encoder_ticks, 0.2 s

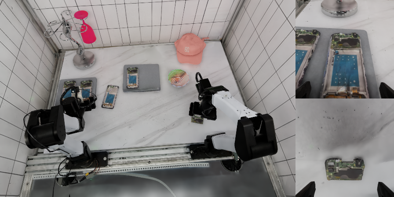R joints 8 71 38 -56 1 24, 173 -282 46, 1 -1 -100, -29 -96 1, 82. L joints 10 90 11 50 6 3, 336 343 44, 88 3 -48, 4 -100 1, 92. Camera -161 7 901, 47 -2 -88, -8 -100 -1
2134,2855,2478,1413,2056,2321,82,2163,3071,2176,2618,2116,2082,92

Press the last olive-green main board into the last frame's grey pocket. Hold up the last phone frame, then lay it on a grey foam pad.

2134,2855,2478,1413,2056,2321,82,2112,2930,2189,2465,2097,2072,93
